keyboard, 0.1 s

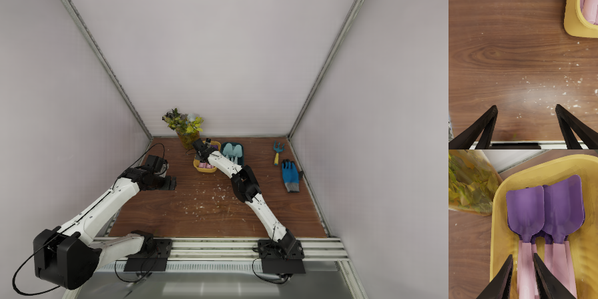R -155 734 553, -21 79 58, 94 33 -11, 35. L -321 669 318, 0 95 32, 100 0 -1, 90. Camera 800, -1 77 64, 100 2 0

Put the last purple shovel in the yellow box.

R> d3 r14 s4
